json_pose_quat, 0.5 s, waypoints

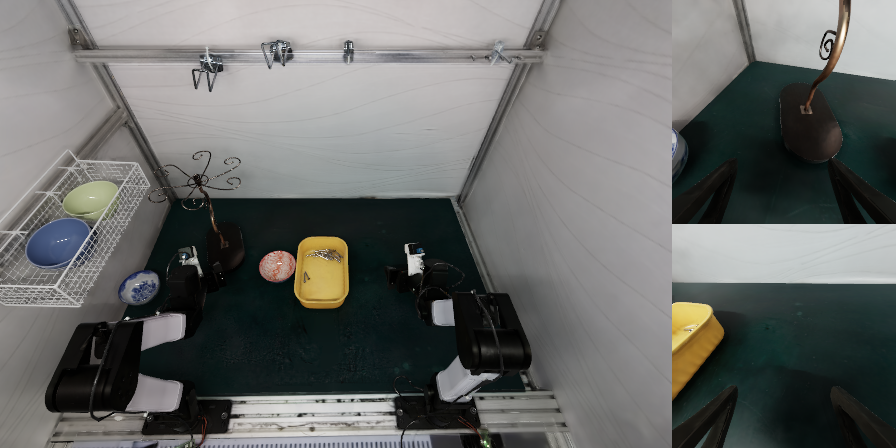R 388 -266 65, 84 29 -45, 26 -96 -13, 94. L 371 346 90, 88 22 -42, 25 -97 2, 90. Camera -136 -46 883, 65 -2 -76, -2 -100 1
{"right": {"position": [0.388, -0.266, 0.065], "rotation": [0.123, -0.849, -0.077, -0.508], "gripper": 0.094}, "left": {"position": [0.371, 0.346, 0.090], "rotation": [0.058, -0.836, -0.113, -0.533], "gripper": 0.090}}

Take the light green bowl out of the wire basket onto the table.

{"left": {"position": [0.311, 0.323, 0.210], "rotation": [0.086, -0.861, -0.003, -0.502], "gripper": 0.073}}
